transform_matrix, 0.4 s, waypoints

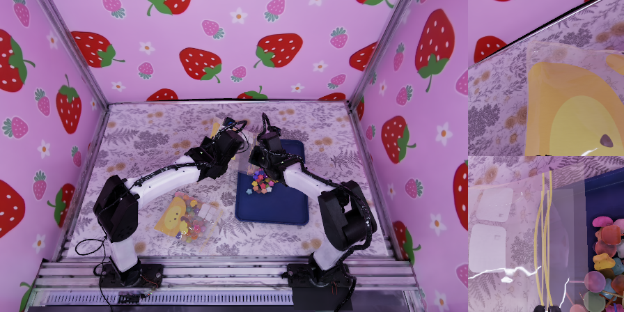R 401 -113 113, 67 31 -68, -9 -87 -48, 4. L 403 38 198, 85 14 -51, -13 -88 -46, 2. Camera -169 -45 979, 55 1 -84, 0 -100 -1
right matrix: 0.739 -0.087 0.668 0.401 -0.380 -0.873 0.306 -0.113 0.557 -0.480 -0.678 0.113; gripper: 0.004
left matrix: 0.514 -0.134 0.847 0.403 -0.460 -0.877 0.140 0.038 0.724 -0.462 -0.512 0.198; gripper: 0.002

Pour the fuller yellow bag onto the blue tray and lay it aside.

right matrix: 0.756 -0.105 0.646 0.393 -0.411 -0.844 0.344 -0.109 0.509 -0.526 -0.681 0.095; gripper: 0.000
left matrix: 0.526 -0.144 0.838 0.403 -0.574 -0.787 0.224 0.038 0.628 -0.599 -0.497 0.200; gripper: 0.000
